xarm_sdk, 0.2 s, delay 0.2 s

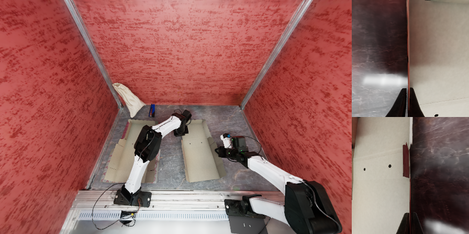R 299 -190 54, 45 44 -78, 17 -90 -41, 2. L 414 55 35, 17 -8 -98, 20 -97 12, 2. Camera -43 67 800, 63 4 -77, 8 -100 1
right.set_servo_cartesian([298.8, -189.8, 54.3, -152.2, -28.3, -3.4])
right.set_gripper_position(15)
left.set_servo_cartesian([414.3, 54.8, 35.4, 173.3, -8.7, 12.5])
left.set_gripper_position(16)

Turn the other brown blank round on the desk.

right.set_servo_cartesian([298.8, -189.0, 54.9, -151.7, -28.4, -3.5])
right.set_gripper_position(0)
left.set_servo_cartesian([415.8, 57.1, 32.0, 174.1, -9.8, 12.3])
left.set_gripper_position(0)
